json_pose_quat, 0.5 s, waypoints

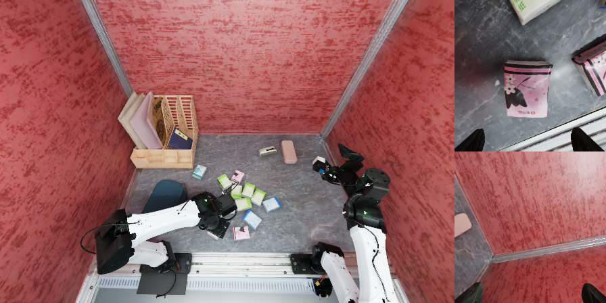R 301 -331 350, 99 6 -8, 9 -27 96, 82. L 122 112 88, 10 -6 -99, -46 -89 1, 72. Camera -120 59 879, 63 0 -77, 1 -100 0
{"right": {"position": [0.301, -0.331, 0.350], "rotation": [0.392, 0.573, 0.460, 0.553], "gripper": 0.082}, "left": {"position": [0.122, 0.112, 0.088], "rotation": [0.017, 0.970, -0.237, 0.054], "gripper": 0.072}}

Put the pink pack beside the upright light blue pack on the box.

{"right": {"position": [0.300, -0.332, 0.341], "rotation": [0.380, 0.584, 0.460, 0.550]}, "left": {"position": [0.124, 0.111, 0.087], "rotation": [0.014, 0.969, -0.239, 0.062], "gripper": 0.073}}
